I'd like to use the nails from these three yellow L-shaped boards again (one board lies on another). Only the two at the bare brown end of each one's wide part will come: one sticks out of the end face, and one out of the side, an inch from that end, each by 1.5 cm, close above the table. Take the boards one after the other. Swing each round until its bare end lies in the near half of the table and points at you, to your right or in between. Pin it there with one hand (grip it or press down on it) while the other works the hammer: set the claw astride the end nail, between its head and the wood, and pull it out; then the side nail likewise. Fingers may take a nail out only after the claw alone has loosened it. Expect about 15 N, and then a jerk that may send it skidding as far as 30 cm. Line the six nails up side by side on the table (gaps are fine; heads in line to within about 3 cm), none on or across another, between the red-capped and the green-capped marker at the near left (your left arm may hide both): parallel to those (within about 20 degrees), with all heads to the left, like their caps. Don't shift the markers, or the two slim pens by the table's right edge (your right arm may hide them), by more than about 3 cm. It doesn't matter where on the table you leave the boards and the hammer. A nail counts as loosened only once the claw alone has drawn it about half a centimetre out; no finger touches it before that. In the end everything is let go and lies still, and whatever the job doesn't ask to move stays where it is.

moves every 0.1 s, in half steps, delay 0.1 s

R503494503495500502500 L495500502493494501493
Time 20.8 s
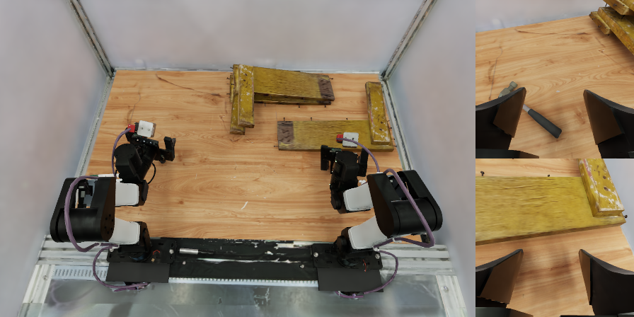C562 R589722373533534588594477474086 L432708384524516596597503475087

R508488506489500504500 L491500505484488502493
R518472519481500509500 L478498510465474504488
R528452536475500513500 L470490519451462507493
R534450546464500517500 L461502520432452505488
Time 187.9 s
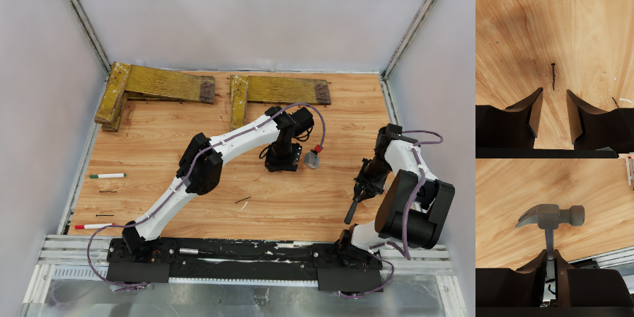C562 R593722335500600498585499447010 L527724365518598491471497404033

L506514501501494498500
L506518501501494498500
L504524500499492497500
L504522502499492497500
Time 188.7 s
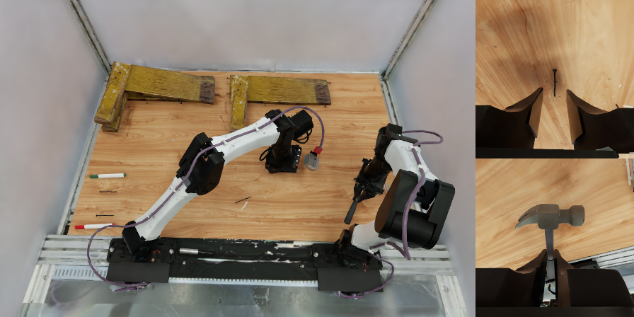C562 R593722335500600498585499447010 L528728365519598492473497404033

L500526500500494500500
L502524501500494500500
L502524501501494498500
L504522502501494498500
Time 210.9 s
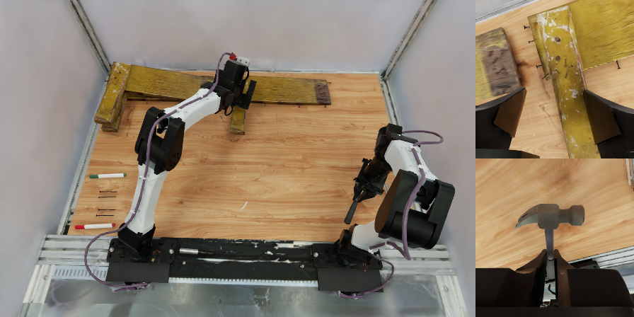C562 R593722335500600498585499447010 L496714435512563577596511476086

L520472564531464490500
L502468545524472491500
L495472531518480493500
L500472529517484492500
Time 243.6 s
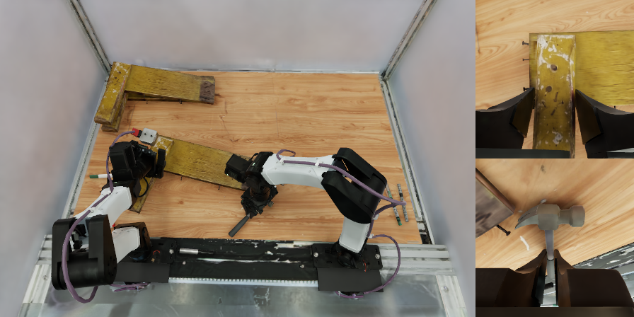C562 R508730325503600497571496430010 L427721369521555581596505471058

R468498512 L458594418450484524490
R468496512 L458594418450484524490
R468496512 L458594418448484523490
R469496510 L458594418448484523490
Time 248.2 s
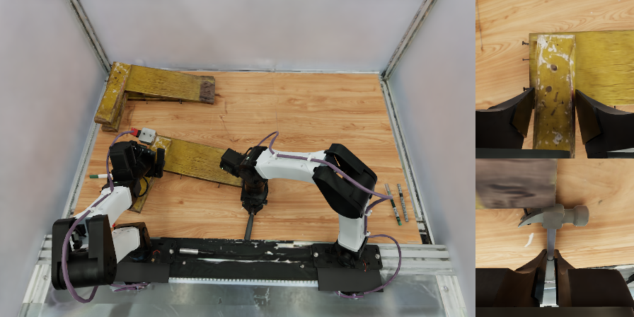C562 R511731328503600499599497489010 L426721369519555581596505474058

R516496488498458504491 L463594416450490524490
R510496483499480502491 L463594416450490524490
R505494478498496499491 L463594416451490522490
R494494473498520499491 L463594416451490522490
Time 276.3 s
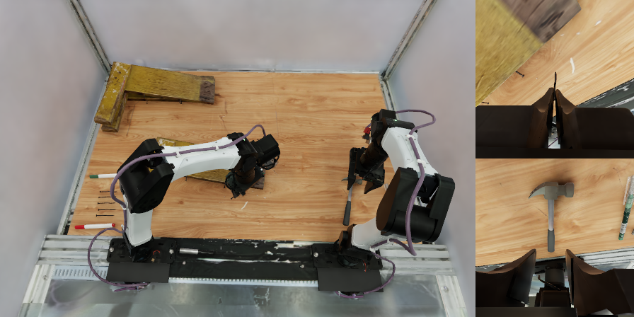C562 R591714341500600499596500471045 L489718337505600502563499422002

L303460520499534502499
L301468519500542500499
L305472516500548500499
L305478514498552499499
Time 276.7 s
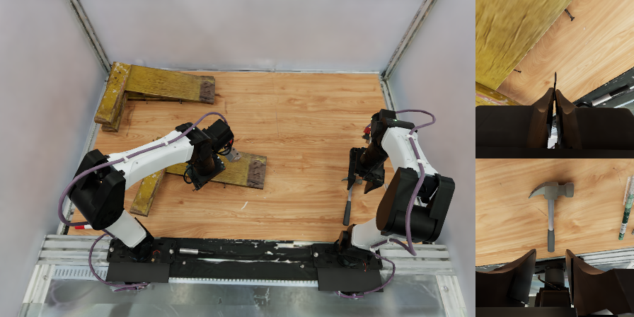C562 R591714341500600499596500471045 L458712342504600502555499417002

L307484511497554501499
L308488509496558500499
L311492506496560500499
L316494506494564499499
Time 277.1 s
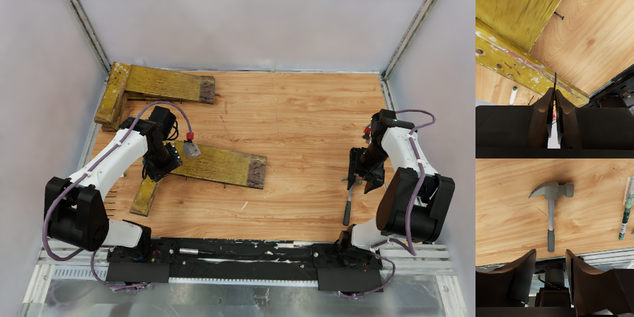C562 R591714341500600499596500471045 L426708347504600502543500410002

L320496506495566498499
L331502510497566497499
L340506521498564495499
L379530521500556496499
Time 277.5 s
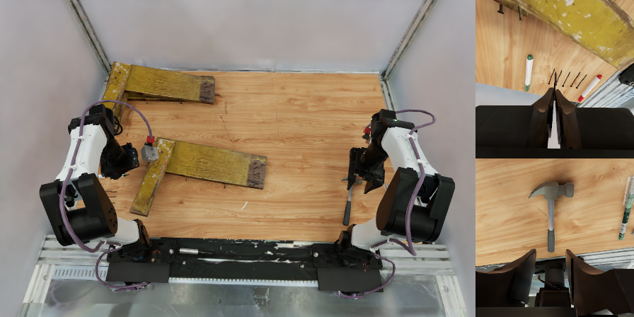C562 R591714341500600499596500471045 L396709348504600499526498403002

L416550517501548494499
L459574513502536495499
L486588511503526497499
L500590504503516497499
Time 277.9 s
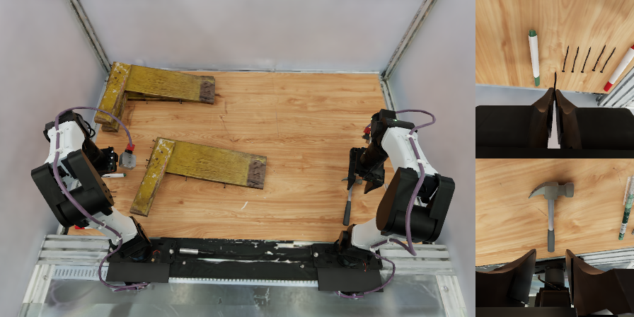C562 R591714341500600499596500471045 L385718350506600496509496400002

L501580503503508497499
L497558507507504499499
L499544508506502501499
L501530503
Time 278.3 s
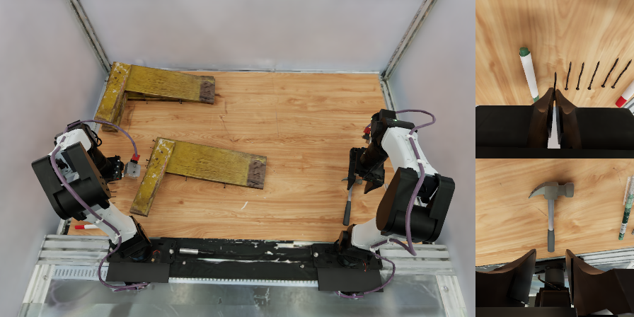C562 R591714341500600499596500471045 L385727351506600496505496400002

L503524499
L502518495
L506516492
L507514490
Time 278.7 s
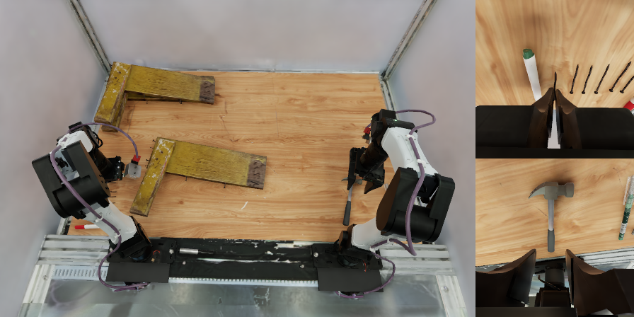C562 R591714341500600499596500471045 L385729352505600499505499400002

L508512488
L508512486498500495499
L508512486498500495499
L509510489
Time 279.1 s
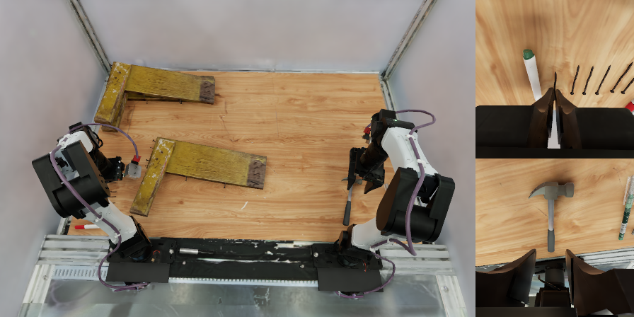C562 R591714341500600499596500471045 L385730352505600498505498400002

L505504493
hold
hold
hold
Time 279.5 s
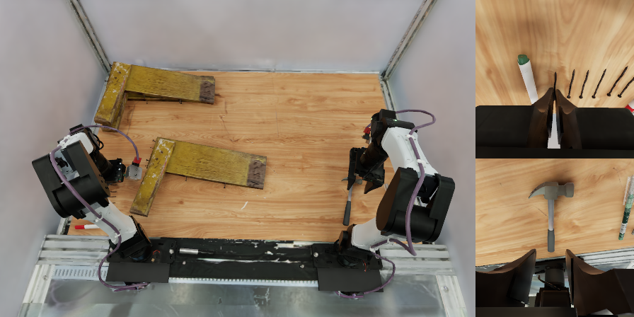C562 R591714341500600499596500471045 L386730351507600498505498400002

hold
hold
L500500500500500500514
L500500500500500500510
L500500500500500500508
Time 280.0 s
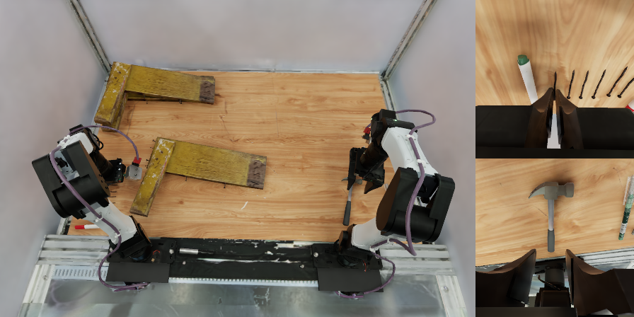C562 R591714341500600499596500471045 L386730351507600498505498400012

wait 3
L500490500
L500480500
L500454500
L500428500
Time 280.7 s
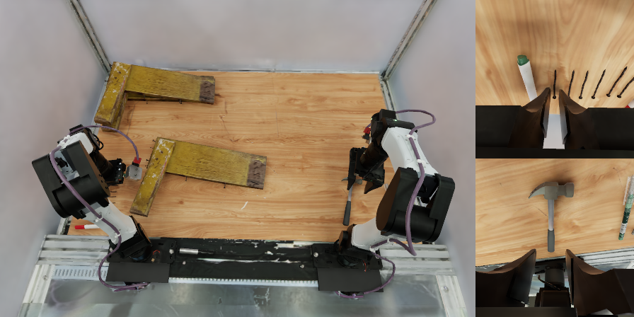C562 R591714341500600499596500471045 L386730350508600497505497400011

L496398505
L496378505
L502380496
L508390488
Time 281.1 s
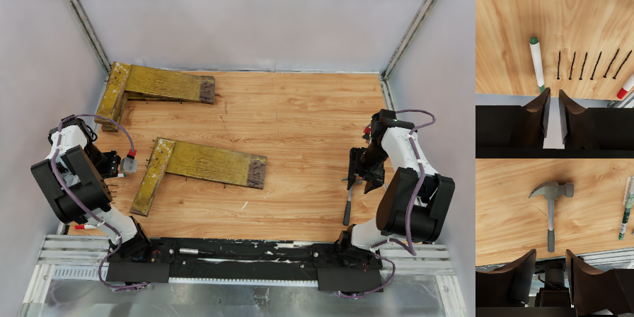C562 R591714341500600499596500471045 L384716353506600500505500400011

L512416483495500498500
L512436483495500498500
L510458483
L508468488
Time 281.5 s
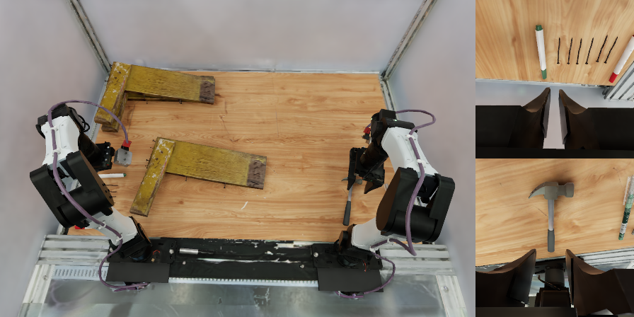C562 R591714341500600499596500471045 L385708352507600498505497400011

L505474493
L501474498
L499474502
L499474502
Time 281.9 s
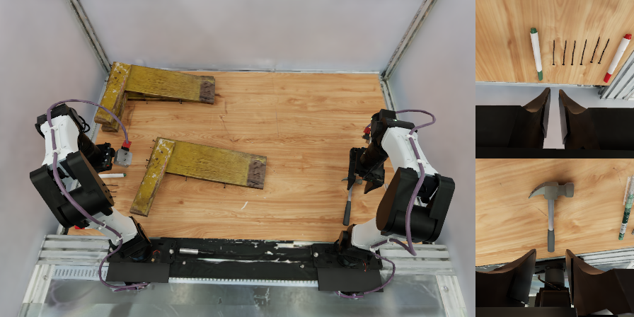C562 R591714341500600499596500471045 L386707351508600496505496400011

L498478504
L500486500
L501496498
hold
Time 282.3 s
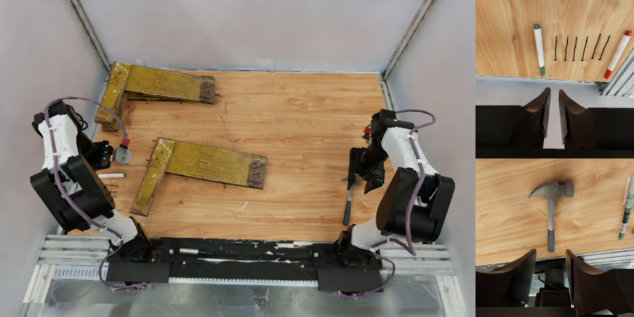C562 R591714341500600499596500471045 L385704351507600498505498400011

hold
hold
hold
hold
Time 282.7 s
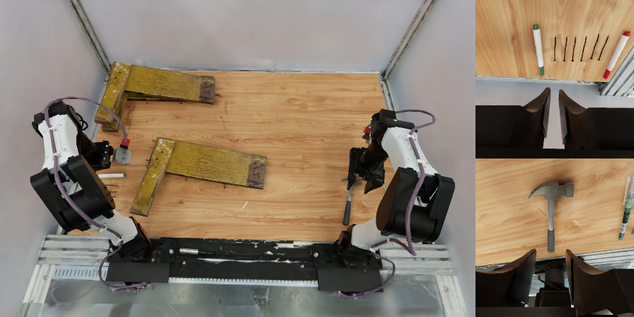C562 R591714341500600499596500471045 L385704351507600498505498400011

hold
hold
hold
hold
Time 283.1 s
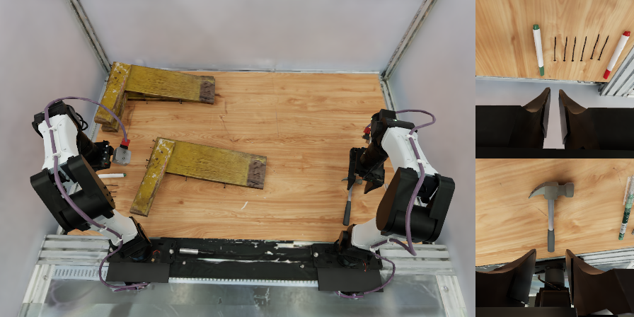C562 R591714341500600499596500471045 L385704351507600498505498400011

hold
hold
hold
hold
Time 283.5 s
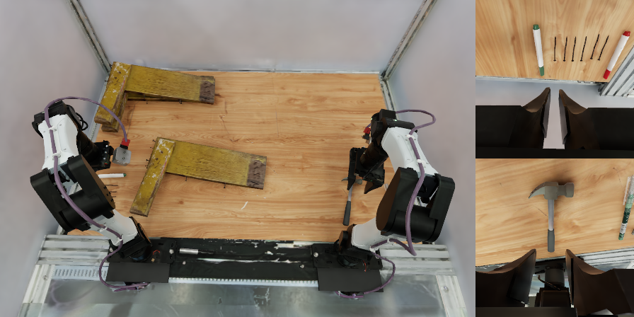C562 R591714341500600499596500471045 L385704351507600498505498400011

done
